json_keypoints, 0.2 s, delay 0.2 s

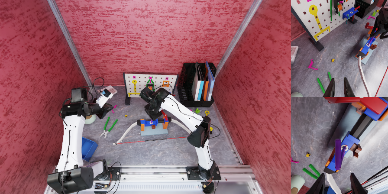R 295 14 188, 12 11 -99, -80 -58 -16, 41. L 291 255 295, 54 -55 -64, -72 -70 0, 17. Camera -111 64 879, 63 -2 -77, -1 -100 2
{"right": {"points": [281.0, 0.8, 306.8, 319.5, 31.1, 193.1, 270.3, -4.1, 183.6]}, "left": {"points": [226.4, 320.9, 371.2, 277.7, 241.7, 294.8, 304.2, 267.4, 294.9]}}

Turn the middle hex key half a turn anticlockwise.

{"right": {"points": [284.4, 0.3, 284.1, 315.9, 23.5, 166.5, 265.4, -12.2, 162.3]}, "left": {"points": [226.3, 320.8, 371.3, 277.9, 241.7, 295.1, 303.9, 266.8, 295.2]}}
